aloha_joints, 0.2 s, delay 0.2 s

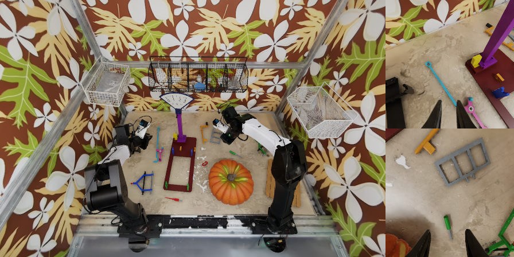R joints 25 112 95 -55 5 -24, 411 -131 129, 30 5 -95, 72 -67 19, 43. L joints 15 90 51 -3 35 30, 416 312 144, 72 -41 -56, -51 -86 -3, 18. Camera -118 66 881, 63 0 -78, 0 -100 0
[0.257, 1.575, 0.894, -0.055, 0.618, 0.522, 0.20, 0.436, 1.956, 1.654, -0.958, 0.089, -0.422, 0.46]

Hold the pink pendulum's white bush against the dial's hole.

[0.241, 1.615, 1.016, -0.272, 0.564, 0.266, 0.20, 0.370, 2.225, 1.876, -1.259, 0.068, -0.661, 0.47]
